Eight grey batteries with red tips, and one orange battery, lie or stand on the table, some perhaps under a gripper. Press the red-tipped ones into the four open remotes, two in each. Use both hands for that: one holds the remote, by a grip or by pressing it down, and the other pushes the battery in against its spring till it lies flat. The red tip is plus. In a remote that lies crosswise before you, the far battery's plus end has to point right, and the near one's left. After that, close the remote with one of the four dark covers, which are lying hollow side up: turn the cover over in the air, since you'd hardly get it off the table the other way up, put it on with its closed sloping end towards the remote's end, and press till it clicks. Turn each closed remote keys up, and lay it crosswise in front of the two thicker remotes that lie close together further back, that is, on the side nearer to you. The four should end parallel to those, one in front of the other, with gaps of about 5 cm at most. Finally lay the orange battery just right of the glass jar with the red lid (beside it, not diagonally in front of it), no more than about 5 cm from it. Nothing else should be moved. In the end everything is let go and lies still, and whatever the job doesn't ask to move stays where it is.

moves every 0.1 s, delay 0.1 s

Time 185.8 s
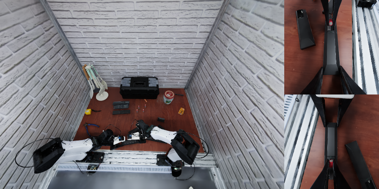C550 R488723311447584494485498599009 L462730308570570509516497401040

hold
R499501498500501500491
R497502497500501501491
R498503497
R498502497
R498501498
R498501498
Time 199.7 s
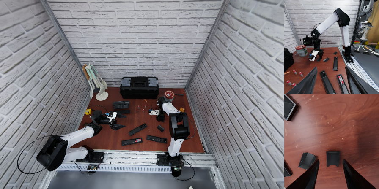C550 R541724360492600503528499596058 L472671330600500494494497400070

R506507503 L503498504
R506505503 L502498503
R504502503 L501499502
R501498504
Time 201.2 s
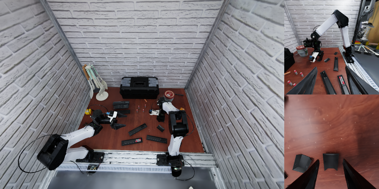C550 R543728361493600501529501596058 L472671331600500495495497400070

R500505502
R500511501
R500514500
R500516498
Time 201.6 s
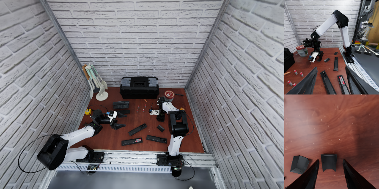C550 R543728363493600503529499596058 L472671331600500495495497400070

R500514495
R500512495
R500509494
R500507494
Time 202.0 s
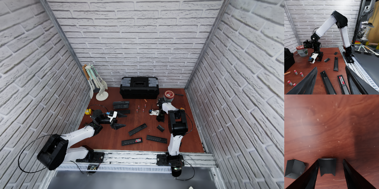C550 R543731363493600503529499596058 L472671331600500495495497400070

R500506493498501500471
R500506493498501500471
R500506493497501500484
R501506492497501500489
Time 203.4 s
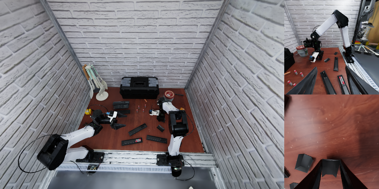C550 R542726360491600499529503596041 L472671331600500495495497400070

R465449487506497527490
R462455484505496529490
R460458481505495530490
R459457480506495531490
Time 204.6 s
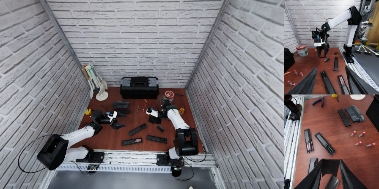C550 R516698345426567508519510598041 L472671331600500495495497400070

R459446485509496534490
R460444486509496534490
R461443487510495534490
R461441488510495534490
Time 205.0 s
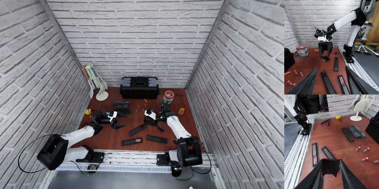C550 R506690339411544509515511598041 L472671331600500495495497400070

R462439488511495533490
R464435488512495533490
R464431488513495534490
R462428485514495535490
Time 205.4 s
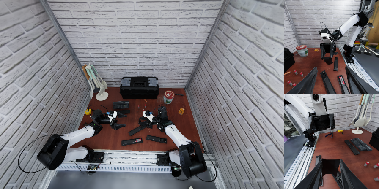C550 R495682334402518508511513599041 L472671331600500495495497400070

R464434485514495530490
R467442487512497526490
R474447491512499521490
R484453497511502517490
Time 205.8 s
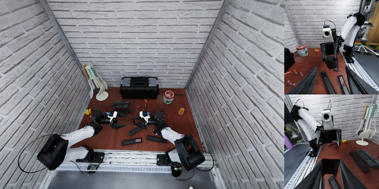C550 R485675331400501503503512599041 L472671331600500495495497400070

R490461500510503513490
R492469501508503510490
R492474501507502507490
R491476502506502506490
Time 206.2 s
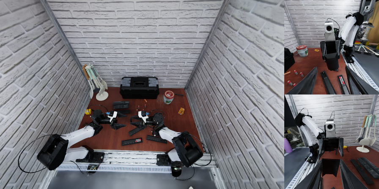C550 R482670330400492503502508600041 L472671331600500495495497400070

R490477503506502505490
R491477503506502505490
R494477504506502505490
R496479504506502504490
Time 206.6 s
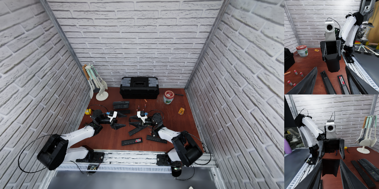C550 R480669329400491503503508600041 L472671331600500495495497400070

R497479504506501504490
R497479503506501504490
R497479503506501504490
R497483502505501504490
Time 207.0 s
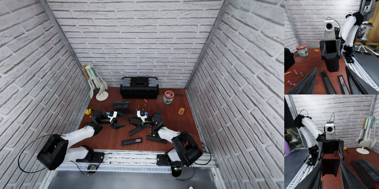C550 R480668330401490504503507600041 L472671331600500495495497400070

R499488500504501503490
R500493499503501502490
R501494499
R501495499
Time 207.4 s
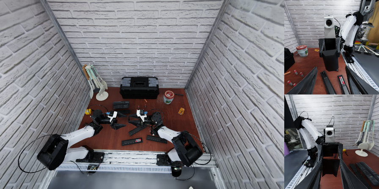C550 R479666331401488504504505600041 L472671331600500495495497400070

R501496498
R500496498
R500498499
hold
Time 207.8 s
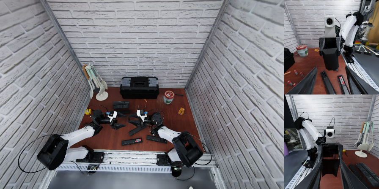C550 R479665330401487504504504600041 L472671331600500495495497400070

hold
hold
L506501499498499501500
L510501499496498501500
L512502499495498501500
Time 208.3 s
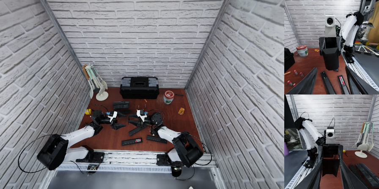C550 R479664330401487504504503600041 L473671331600500495495497400070

L511504501493497501500
L510505502492497501500
L510504501492497501500
L508501501494497501500
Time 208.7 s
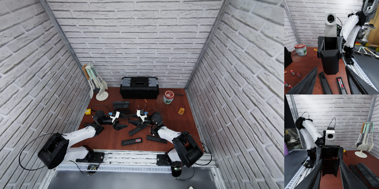C550 R479664330401487504504503600041 L476672330600501496496492400070

L507500502496498500500
L507500502497498500500
L505500501
L503499500
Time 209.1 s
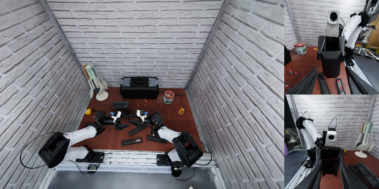C550 R479664330401487504504503600041 L478672330600501498498488401070

L502498501
L501498500
L501498500499500500460
L501499499500500500460
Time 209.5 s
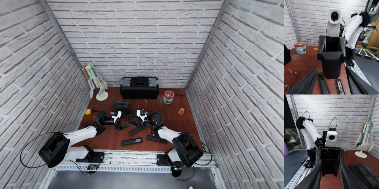C550 R479664330401487504504503600041 L479672331600501498499488401061

L501499499500500500478
L501499500500500500491
L501500500500500500491
L501499500500500500491
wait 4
R500501500500500500525
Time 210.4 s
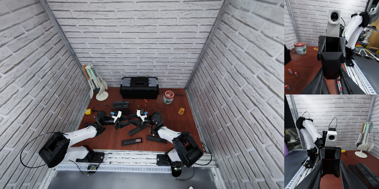C550 R479664330401487504504503600041 L479672331600501498498488401039

R500501500500500500525
R500501500500500500518
L497504501
L497505500
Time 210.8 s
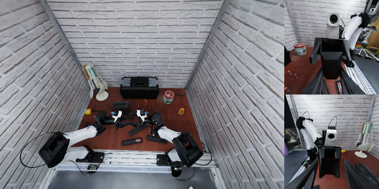C550 R479664330401487504504503600065 L480671331600501498498489401039

L497505500
R508502500499500500494 L490505499
R516503499499500500494 L482505499
R529508500499501497500 L475508496499500504490
R539514501497503494500 L473510491499502507490
R532510497498502494500 L481510489499503507490
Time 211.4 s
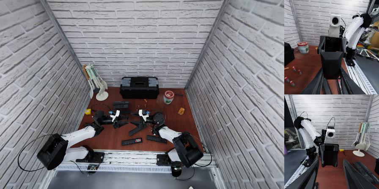C550 R484665332401488508507502600060 L475671332600502501502488401039

R528517499496504489500 L492521486499504514490
R528527504493507484500 L500531485498503520490
R523528504492506485500 L502524488499502517490
R525531508491508483500 L502524488500501519490
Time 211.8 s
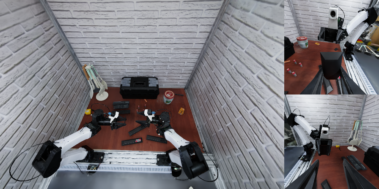C550 R494667335401496516516500599060 L472675330599514500502486401039

R527533510490509481500 L502529488500500522490
R523527508492507485500 L501523490501500519490
R526528507492509484500 L501524490501500520490
R528533507491510482500 L500527490501499523490
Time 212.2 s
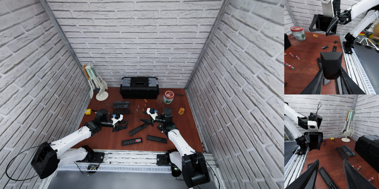C550 R501673339404512526527502596060 L474681326595532499504485401039

R524526505493509485500 L500521492502500518490
R521520503495507488500 L500523493502500520490
R516518499495505490500 L499528493501499523490
R512512499496504493500 L502531489500499527490
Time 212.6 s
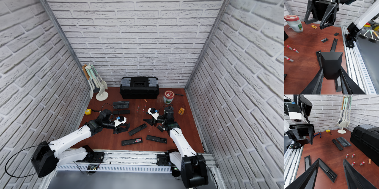C550 R508680342410527534536503593060 L475687324587549500507486401040

R508506498498502496500 L502531489501499528490
R504503497 L499533491501498529490
R503500497 L498533492501498529490
R502498497 L497533492501497530490
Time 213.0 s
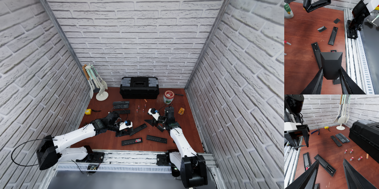C550 R510682343412532536538502592060 L479696319572570498509488401040

R502498498 L497532491501497529490
R501497498 L496531491500496529490
R500496498 L495530491500496529490
R500497498 L495529492500496530490
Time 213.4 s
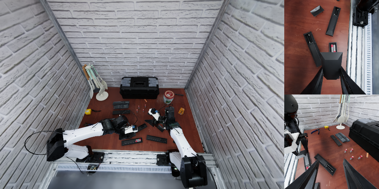C550 R510682342413533536539503592060 L481705315549587498512491401040

R500497499 L495529491500496530490
R499499499 L494529490500496529490
L493528490500496528490
L491520493500496521490
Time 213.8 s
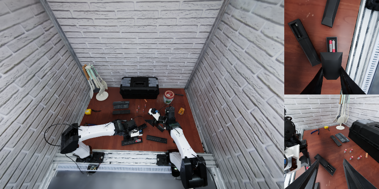C550 R510682342413533536539503592060 L483714312524597499515495401040

L493516496500497516490
L495513498500497511490
L498512498500498509490
L499512497500499507490
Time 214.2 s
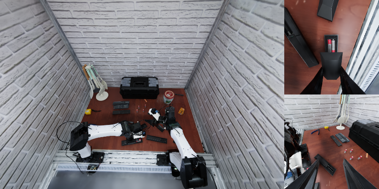C550 R510682342412532536539503592060 L485720312512599499518497402040

L499510497500500506490
L499507498500500505490
L500507498499500504490
L501508499499500504490
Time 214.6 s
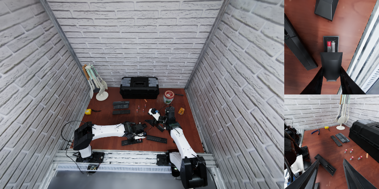C550 R510682342412532536539503592060 L486722311509600500518498402040

L502509498499500504490
L501507498499500503490
L499505498
L498503498
